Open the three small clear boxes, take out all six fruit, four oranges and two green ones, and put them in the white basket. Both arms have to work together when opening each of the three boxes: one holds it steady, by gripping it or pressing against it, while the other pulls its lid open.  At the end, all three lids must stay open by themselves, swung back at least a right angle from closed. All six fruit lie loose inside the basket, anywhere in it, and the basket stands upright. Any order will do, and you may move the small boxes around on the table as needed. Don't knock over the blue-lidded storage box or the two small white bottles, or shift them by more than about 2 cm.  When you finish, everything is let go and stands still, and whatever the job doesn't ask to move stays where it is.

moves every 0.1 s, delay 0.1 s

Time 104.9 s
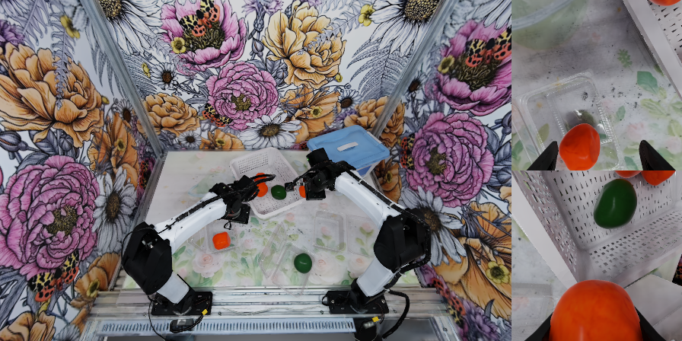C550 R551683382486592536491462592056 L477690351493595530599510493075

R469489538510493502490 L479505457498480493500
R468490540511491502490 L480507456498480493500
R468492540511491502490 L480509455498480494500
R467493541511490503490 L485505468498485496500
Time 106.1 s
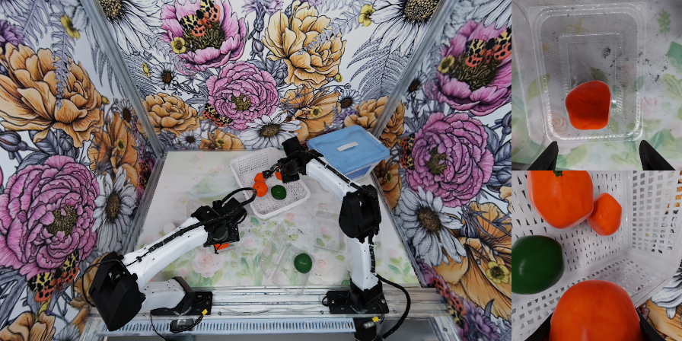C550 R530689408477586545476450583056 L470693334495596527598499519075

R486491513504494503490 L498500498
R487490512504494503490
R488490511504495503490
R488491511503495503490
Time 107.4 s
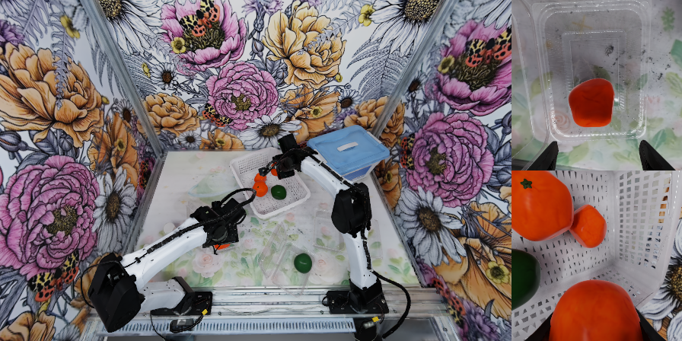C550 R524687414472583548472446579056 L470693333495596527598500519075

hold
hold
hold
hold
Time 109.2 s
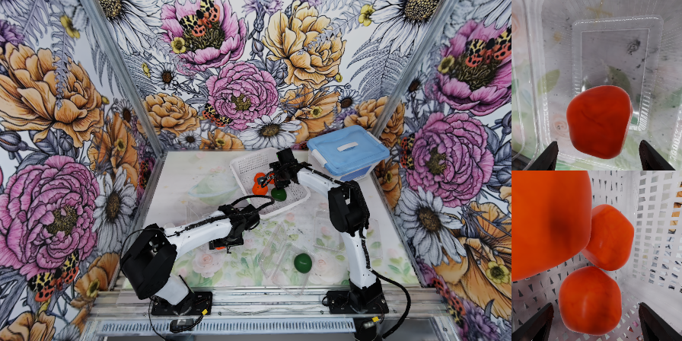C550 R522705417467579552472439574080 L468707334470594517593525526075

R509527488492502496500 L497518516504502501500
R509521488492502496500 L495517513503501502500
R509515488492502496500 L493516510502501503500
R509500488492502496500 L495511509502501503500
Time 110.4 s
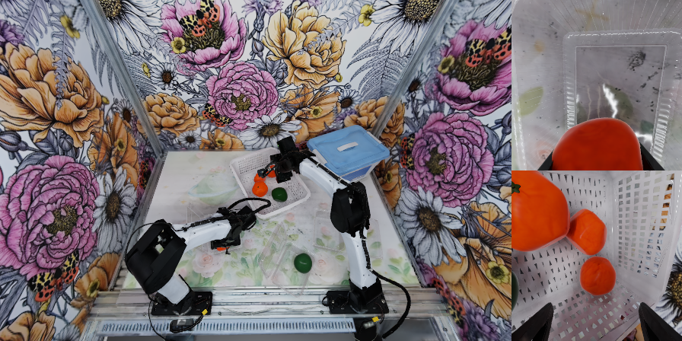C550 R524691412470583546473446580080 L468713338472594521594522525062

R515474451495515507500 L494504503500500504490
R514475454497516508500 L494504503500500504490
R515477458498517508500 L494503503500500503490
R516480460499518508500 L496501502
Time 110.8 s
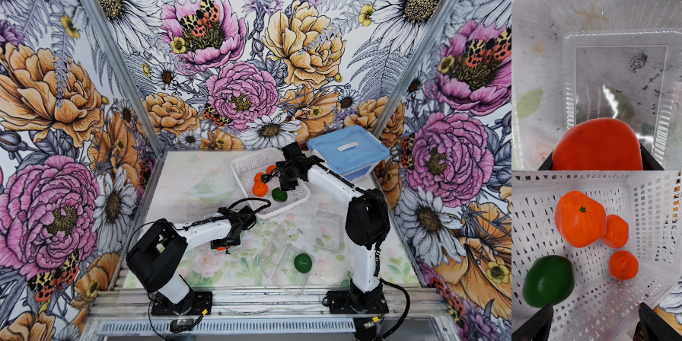C550 R528687395470585543485451586080 L467714339471594521594523525062

R516481462499519508500 L497500501
R516482462499519508500 L498499500
R516484462499520507495 L499489499
R517486461499520507495 L499480499
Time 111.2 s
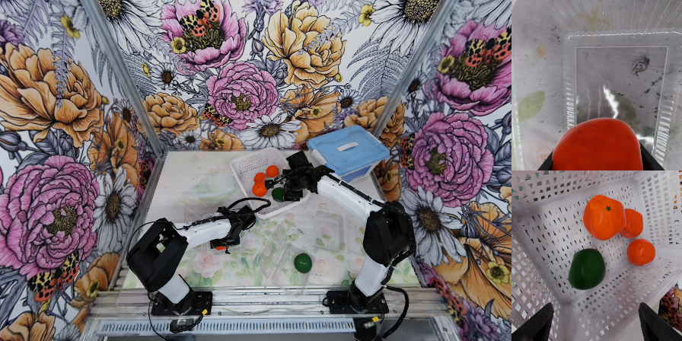C550 R532684382472585544501455589078 L466714339471593521594524525062

R518489460499520507500 L499471499
R519492461498520507500 L501458500
R519493462498519507500 L501449501
R518495462497519506500 L500443499
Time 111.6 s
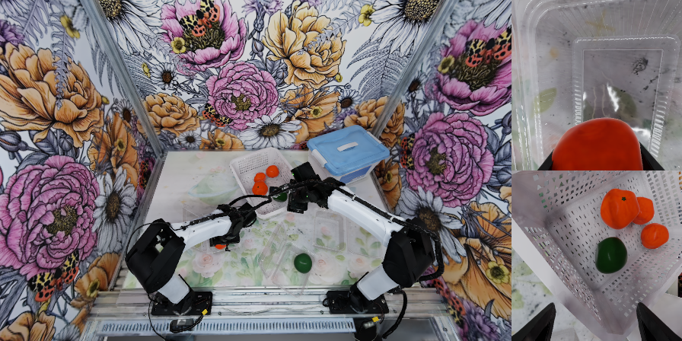C550 R535682369472585545517459589076 L467706340469593520593525525062

R516497471498516504500 L498455497
R516499469497517504500 L504464503499505500490
R518502465497518504500 L511471511499511499490
R521504458496519504500 L520471520500515497490
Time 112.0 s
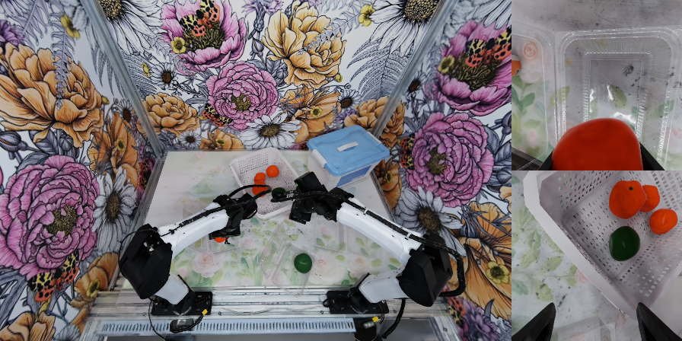C550 R538683358474586545530463588076 L468694342471593522594524522062

R521503456496520504500 L525474524500517496490
R522503457495521505500 L526477524499518496490
R522506458495521504500 L527479522498519495490
R523509457494521504500 L528480521498519494490
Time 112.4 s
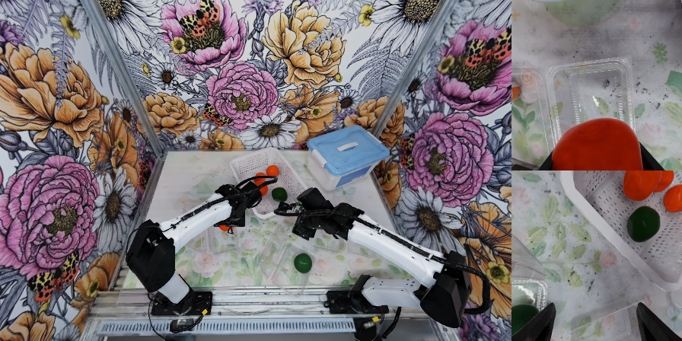C550 R541683344475586544543470585076 L475688351476593528597522507062

R522510457494522504500 L530481521498520493490
R522511458494522503500 L531482521498520493490
R522512459495523503500 L532484521498520493490
R522513460495523503500 L532485521499520492490
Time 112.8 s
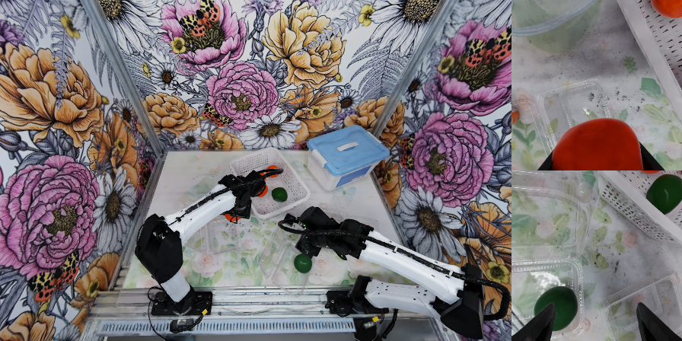C550 R544686329476588540555478580076 L482684358484594530597520490062

R523513461495523503500 L532485521499520492490
R522513462495524503500 L532485521499520491490
R522513463496525503500 L534485522500521491490
R522514464496525503500 L534486521500521491490
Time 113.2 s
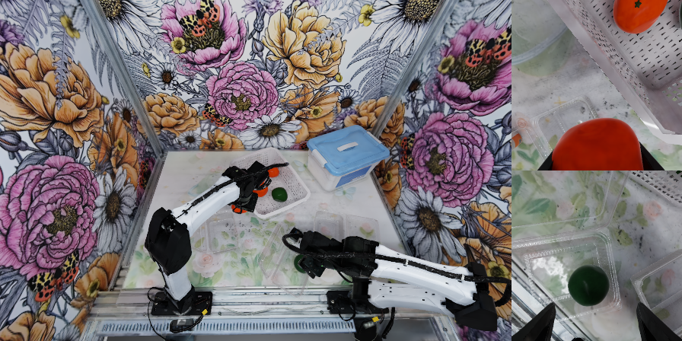C550 R546689313478590536566487574076 L488682365492595530595517473062

R520510480499521502500 L537486523500523490490
R518505496501518501500 L541486526500526489490
R515502507503514500500 L542487528500528488490
R512501509504509499500 L542488527500529488490
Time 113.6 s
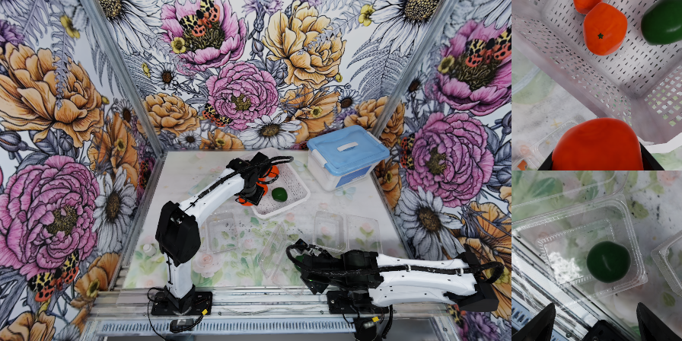C550 R548692306480592534575492566076 L496681373502596529588512453062

R511500509505506499500 L541489524500530488490
R511500508505505498500 L540489522501530488490
R509500507504504498500 L532489513501523490490
R506500505503502499500 L529490509500522490490
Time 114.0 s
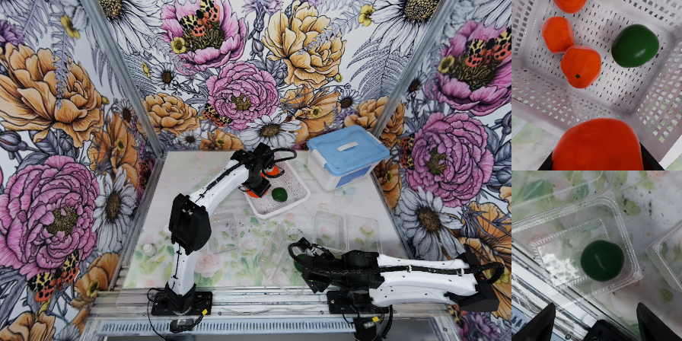C550 R550692307482591538578489562076 L504681382514595526574507434062

R503500503 L527490508500520491490
R502500502 L527490509500519491490
L522491506500516492490
L520492503499514492490
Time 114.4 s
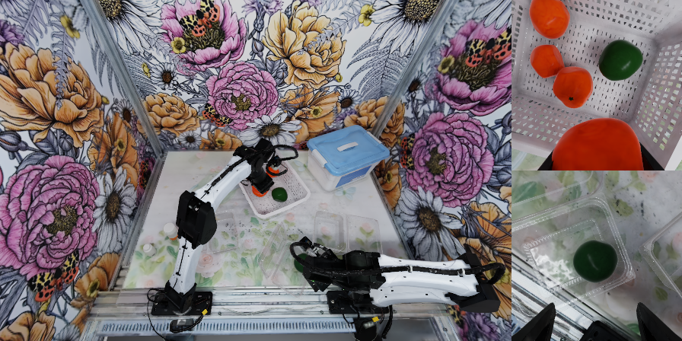C550 R551692308483590539579488561076 L509682385521595524563505423062

L519491501499513492490
L519490503500513491490
L519491503500513491490
L519491503500513492490
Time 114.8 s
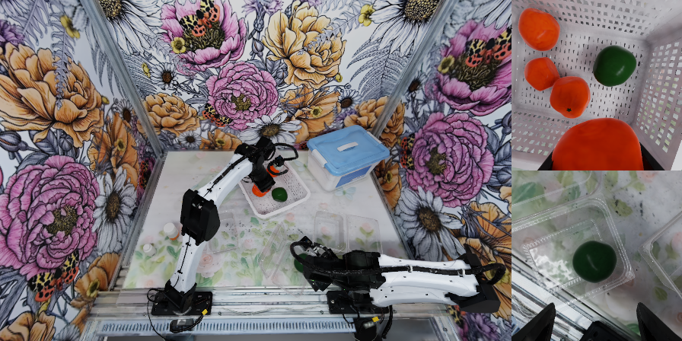C550 R551692308483590539579488561076 L511682387524595520556504417062

L519491503500512492490
L517490500500509492490
L514490497499506493490
L513489497499504493490
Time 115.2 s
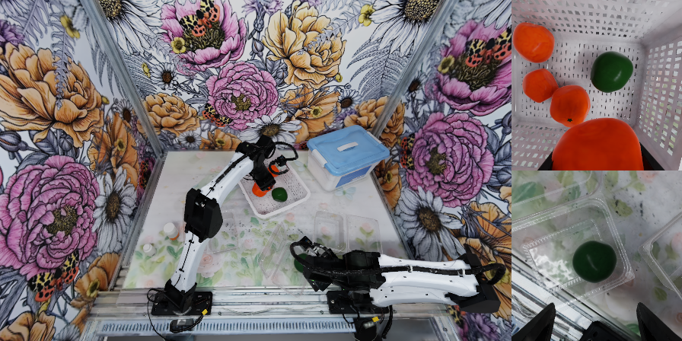C550 R551692308483590540578488561076 L512683388527595518550503413062

L513489498500504493490
L512490498500503493490
L512490498500503493490
L511491499500502494490
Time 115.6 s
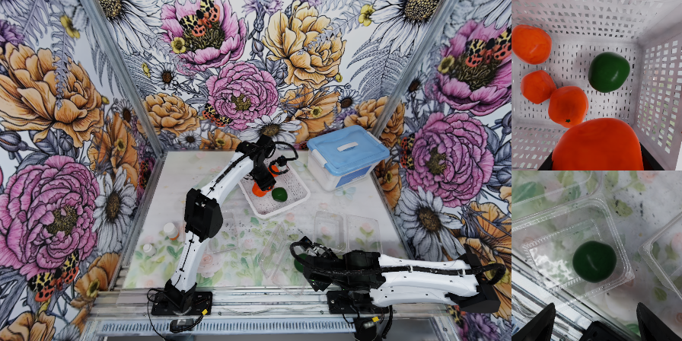C550 R551692308483590540578488561076 L513682388529594517548501412062

L509491500501502495490
L506495500501501497490
L503500499
hold
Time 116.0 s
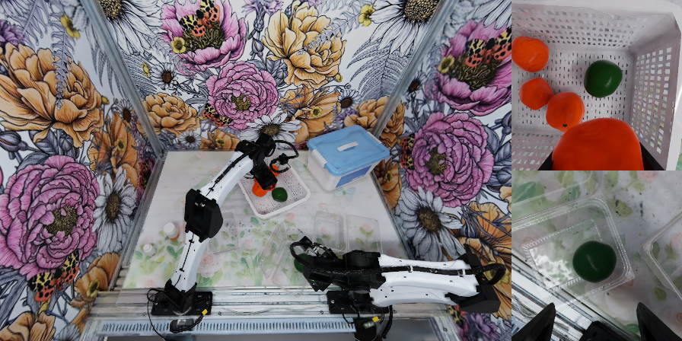C550 R551692308483590540578488561076 L515680388533593517547500412062

hold
hold
hold
hold
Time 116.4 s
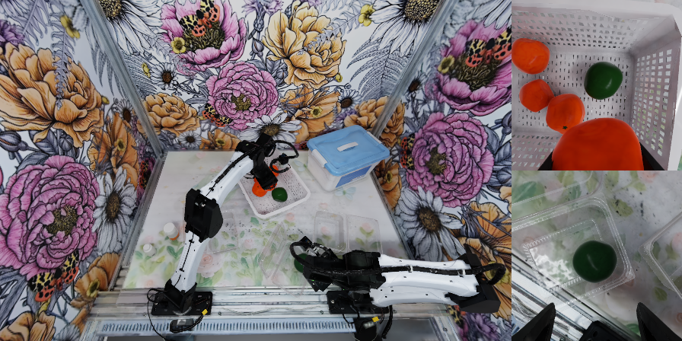C550 R551692308483590539578488561076 L515680388533593517547499412062

L499498500
L499497500
L499497500
L499497500
L499497500
L499497500
L499497500
L499497500
L499497500
L499497500
R496513506 L499509500499500502490
R492526512 L500521500498500504490
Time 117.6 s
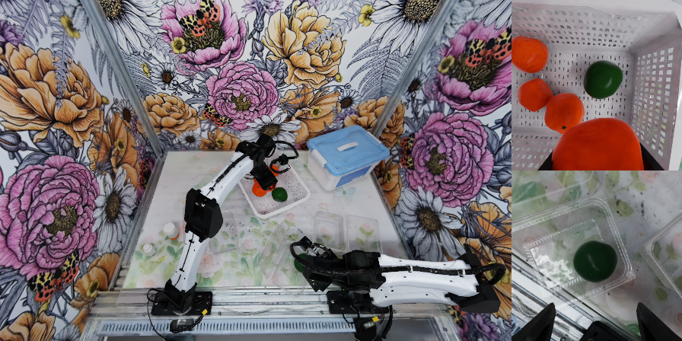C550 R551692309483590539578488561076 L515681388533593517547500412061

R488536516 L500531500497500505490
R484536516 L500541501497500506490
R480534516501497503500 L502549502496500507490
R481524513501497504500 L504544503497500506490
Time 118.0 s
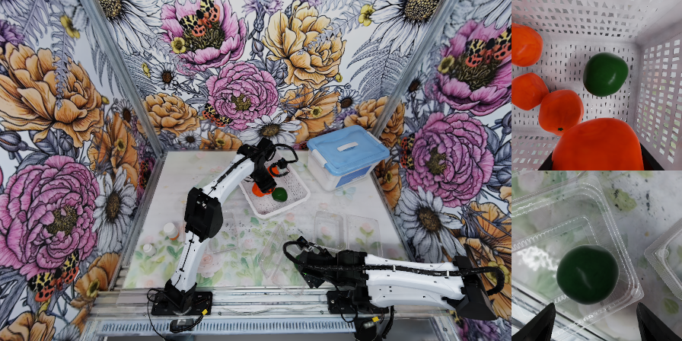C550 R551706313488592538579485559076 L514689387528595515548500412061

R481516511501497505500 L505548504498500504490
R482518507499497505500 L503556503498500503490
R488519502498497503500 L502552502497500503490
R491520498496497502500 L504542503
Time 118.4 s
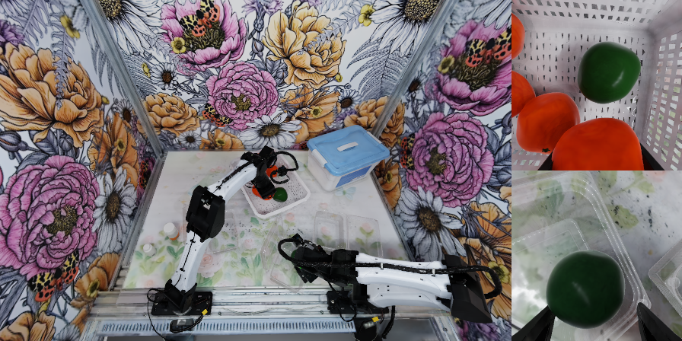C550 R547708319484588544580485558076 L513701387524596512547499412061

R493519495495496501500 L506535506
R494519494494497500500 L504533503500500500526
R495514495495497500500 L503531501499500501526
R494508498497498501460 L503523501498500501522
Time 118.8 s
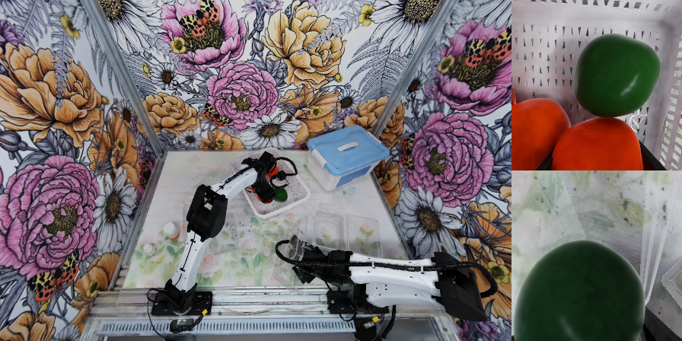C550 R547713318485590541579486560075 L514707388525596514547500412085

R495505500498499501460 L503515502
R496504500499499501469 L502509500
R498504500499499500489 L502503500
R499503500499499500494 L502488500
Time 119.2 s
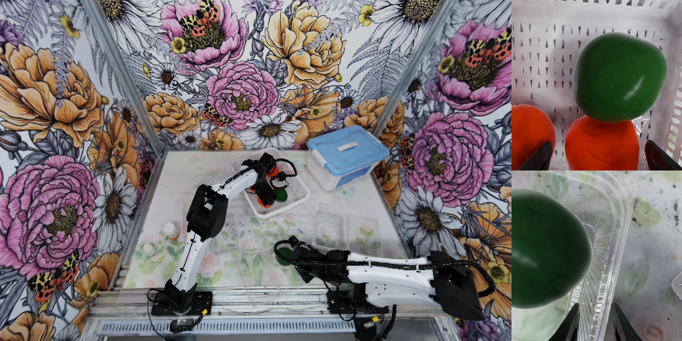C550 R545714318483590539579488560026 L514706388526595515547501412086

R499503500 L502475499498500502500
R499502499 L501475497497500502500
L498476494495500503500
R500500499 L497475492494500504500
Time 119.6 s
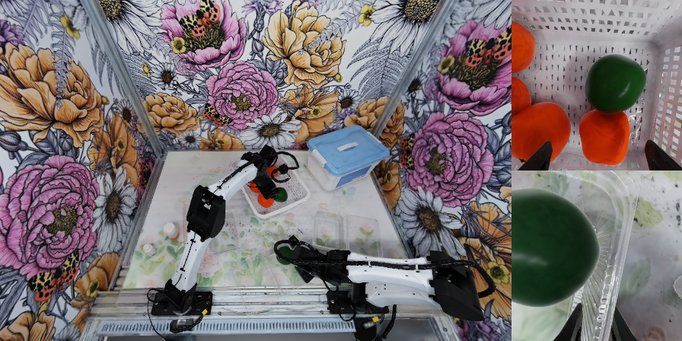C550 R545715318483591539579489560026 L516694390528594518547503412086

R500498499 L497472492494500504500
R500483499 L481478491493494500500
R500469499 L464486488491487496500
R498454500 L456494484491485494500
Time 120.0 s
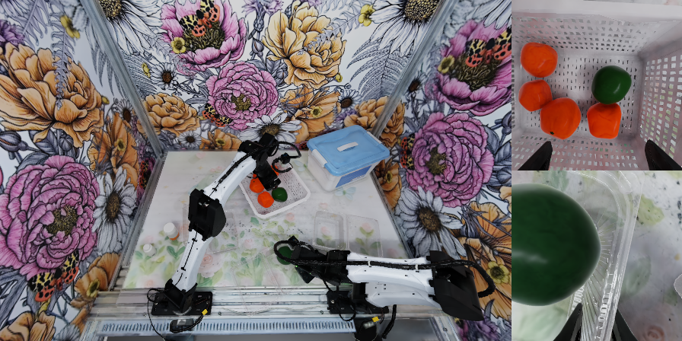C550 R546713318484591538579488561026 L513682389528594518550502413086

R498447500 L457482492496483490500
R503449498 L468472499502484486500
R507464496499499496500 L484477501503489487500
R508474510499500494500 L483484498503490487500
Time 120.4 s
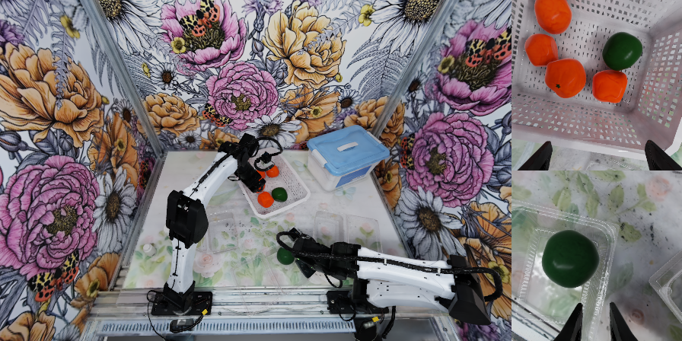C550 R543697319480590540579491560026 L498676385532592521564496423086

R507481524498501493500 L478488496502489487500
R503481534498501493500 L470489493501488487500
R497479537499499494500 L467482494503486486500
R494479536499497494500 L468481494505487485500
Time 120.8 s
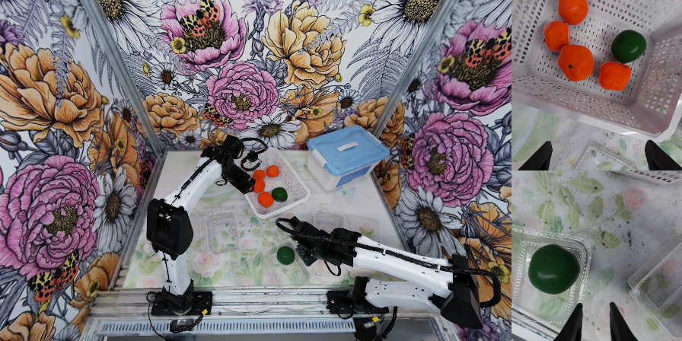C550 R545693329489592539581486557026 L487673382537589527573490432086

R494479537499497494500 L469484492504487485500
R494480537499497494500 L468486492504488485500
R494480537500498494500 L468488492504488485500
R493480536500498494500 L467488491505488485500
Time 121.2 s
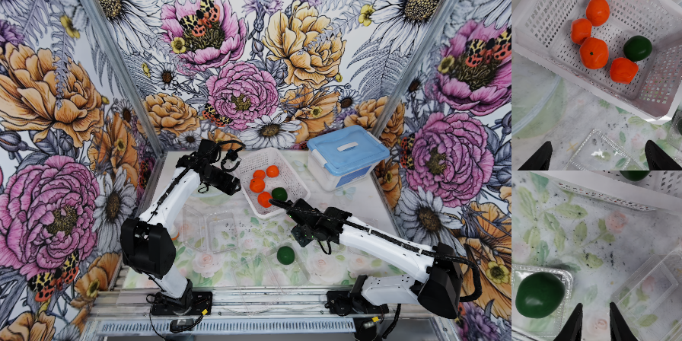C550 R543688342494592538580482557026 L474669377542583537581484443086

R496485524500498495500 L481491495504493488500
R496486525500498494500 L481490495504493489500
R497487528500498493500 L478491494504493488500
R494484538501499492500 L469493489504490487500
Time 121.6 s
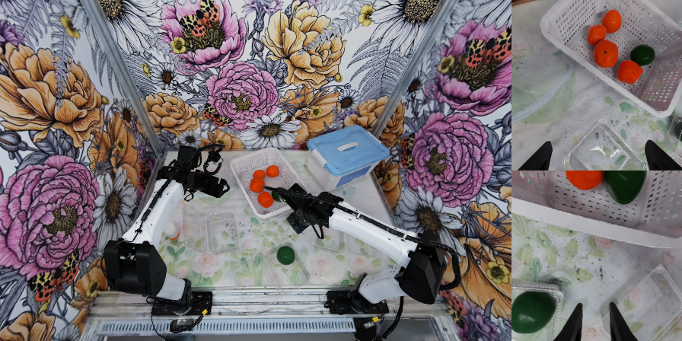C550 R540684351497593537579479558026 L465667374545577545585478451086

R497488528501499493500 L477493493504493489500
R497489528502498492500 L479490494505493489500
R496489530503497491500 L477490494505493488500
R493487539504497490500 L471492490505491487500
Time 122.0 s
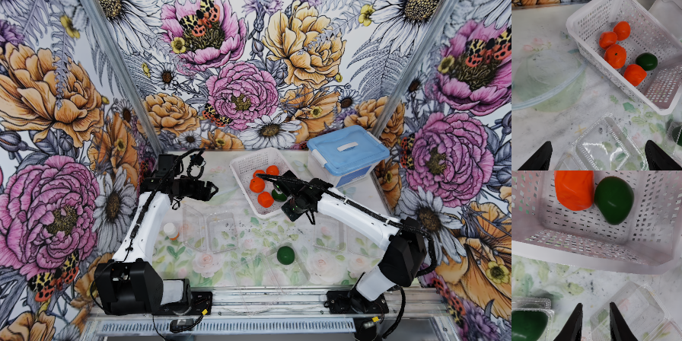C550 R536682361502593538576474559026 L454665370546571554588473461086

R492491543505496489500 L467489490506490487500
R492494542505495489500 L470487490507490487500
R492496540505494489500 L472487492507491487500
R491498541505493489500 L473487493508491487500
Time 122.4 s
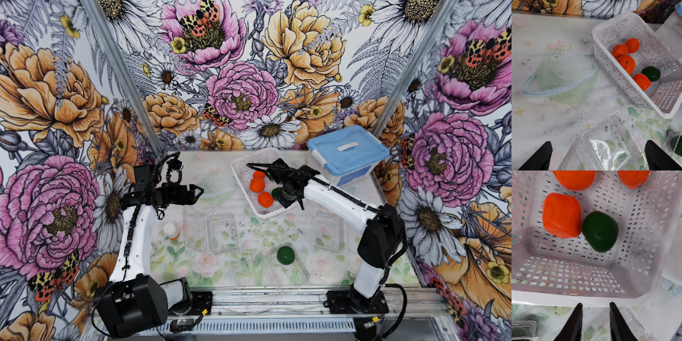C550 R531681375507591542571466562026 L441662365543563565590466474086

R491499542506491489500 L473486494508491487500
R491501542506491489500 L474486495508491487500
R491503543506490490500 L485489499506495490500
R490503545507489491500 L497493502504500493500
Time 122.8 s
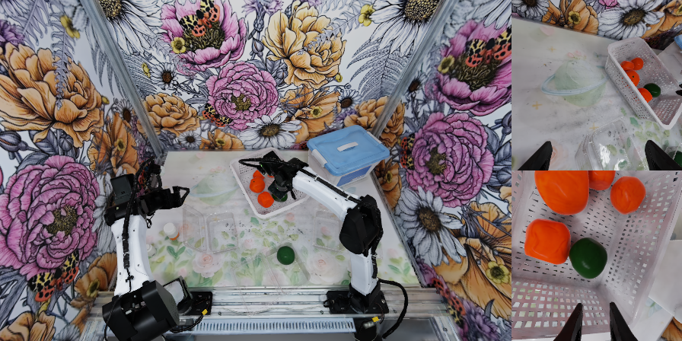C550 R527683387510588546562458567026 L430659362538555575590459484086

R491502544507489492500 L504496503503503495500
R494500533506492494500 L504498503502503496500
R495498529505493495500 L503498503501502496500
R495497525505494496500 L503499503501502497500
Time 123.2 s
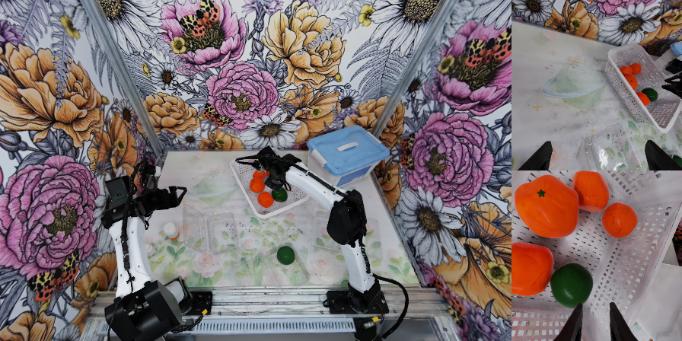C550 R525686397510586550553453571026 L431658362540553575589458483086

R495497526505494497500 L502499503501502497500
R497500523504495497500 L501500503
R498500520503496497500 L500502502
R497499518503497498500 L500502501
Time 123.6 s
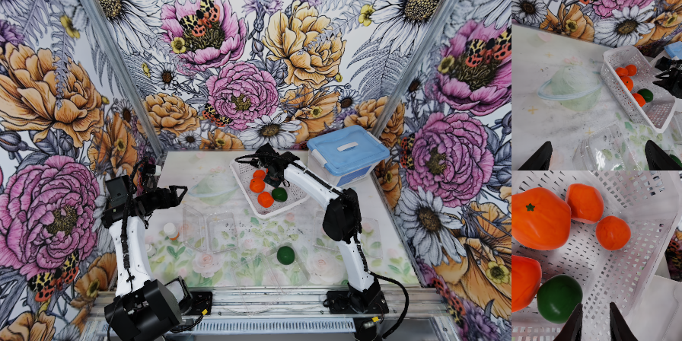C550 R523687403509585552547450573026 L431657363542551575588456480086

R497498516503498499500
R497499514503498499500
R497499514503498499500
R497499514503498499500
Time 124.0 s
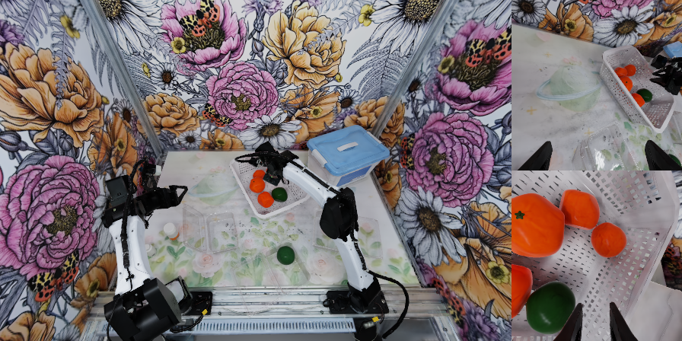C550 R523687406509584553544449574026 L432657363543551575587456480086

R498498511
R499498509
R499497507
R499498506
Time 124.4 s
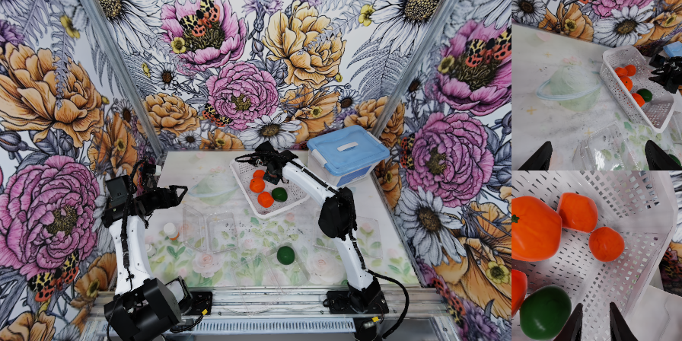C550 R522688407509584554542448574026 L432657363543551575587456480086

R499498506
R499497506
R499498505
R500499504
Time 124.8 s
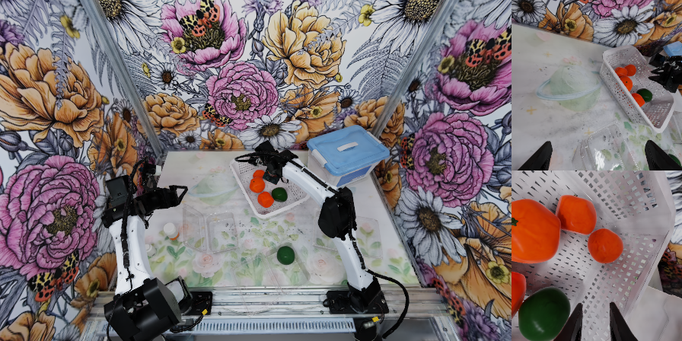C550 R522687408508583555543447574026 L432657363543551575587455480086

R501500502
hold
hold
hold
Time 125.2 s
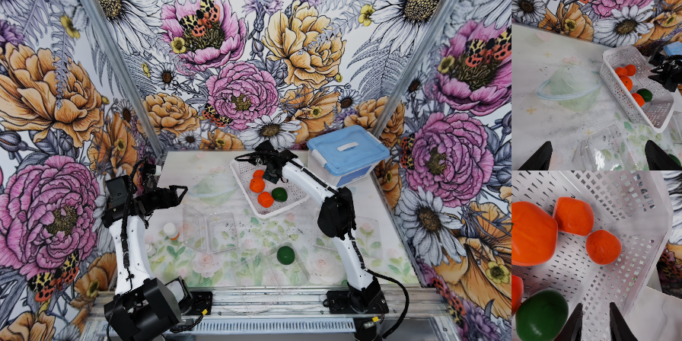C550 R522687408509583555543447573026 L432657363543551575587455480086

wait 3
R502497485496497500500
R504494470492493499500
R506492458489490499500
R505484448488486500511
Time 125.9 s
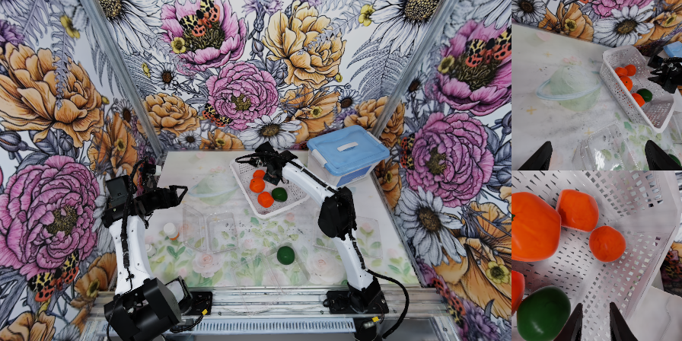C550 R524690404510586551539450577026 L432657363543551575587455480086

R504477444488485502511
R503478444489484502507
R502486442488483502512
R501494439487482501511
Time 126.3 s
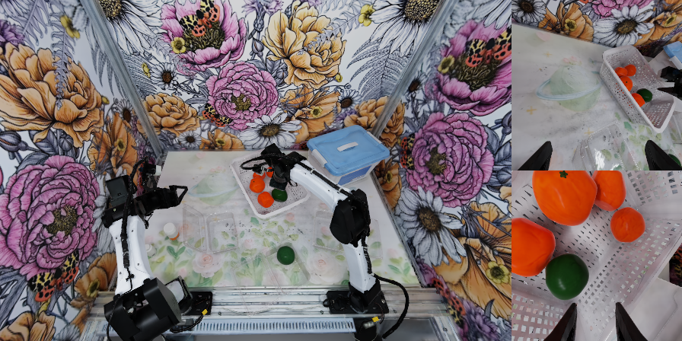C550 R527685392505590544531457585042 L432657363543551575587455480086

R502497439486482501506
R503498439487482502512
R504498438488482503512
R504498438488482503506
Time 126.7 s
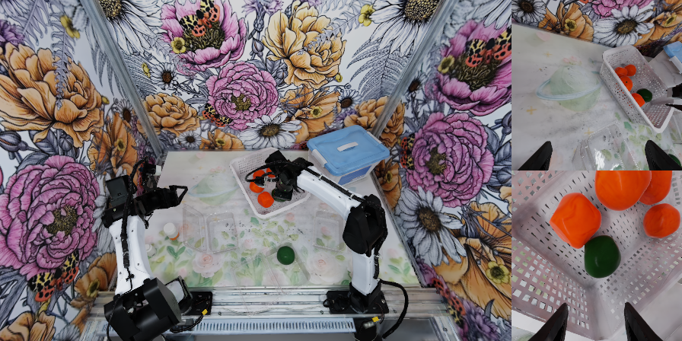C550 R530686377500594534518467593058 L432657363543551575587455480086

R502498440489481504511
R502501440490481505511
R504504439490481504506
R503504440491481506500
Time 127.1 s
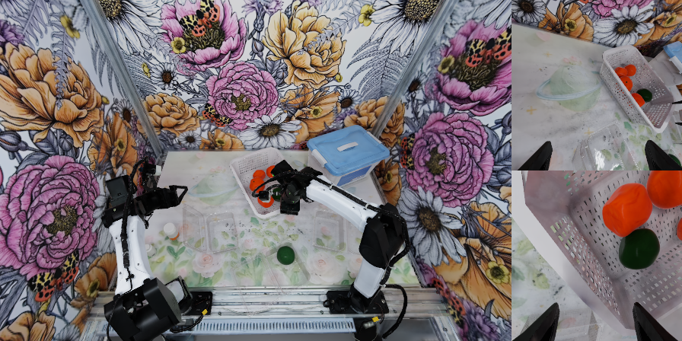C550 R533688362495597525504475597069 L432657363543551575587455480086

R501503442491482507500
R502505443491482507500
R502505443491482508500
R502507442491482509500
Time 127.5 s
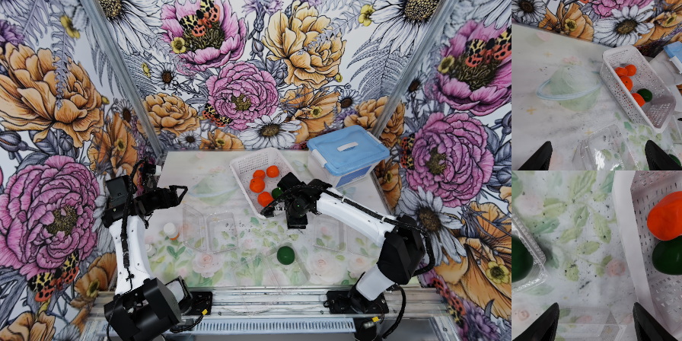C550 R535690348488598518490481598069 L432657363543551575587456480086

R502506444492483509500
R499504456493487508500
R498503462494489507500
R499504465494490507500
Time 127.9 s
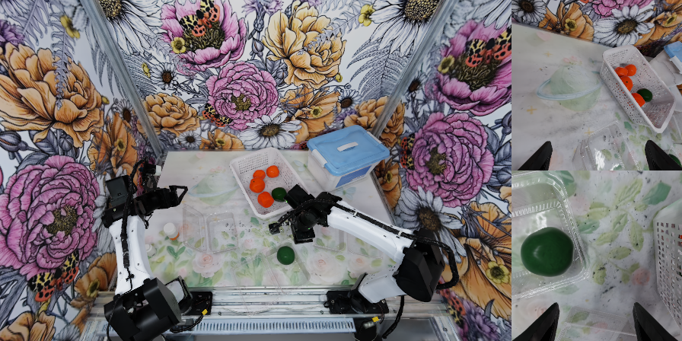C550 R536691337481597512480484597069 L432657363543551575587455480086

R501505464493490506500
R501502466494491506500
R500501470494492505500
R500502472494493505500
